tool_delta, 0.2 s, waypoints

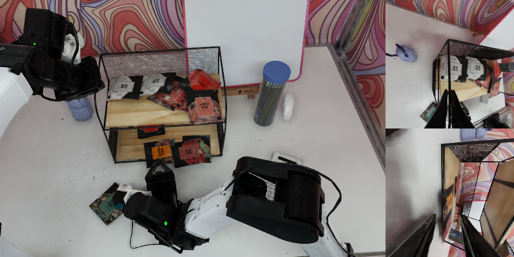R -88 748 388, -17 32 93, -6 -95 32, 44. L -215 548 501, 29 80 53, 93 -37 6, 4. Camera 790, 0 82 57, 100 1 0

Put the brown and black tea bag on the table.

R497494504501499498501 L497498502501498500496
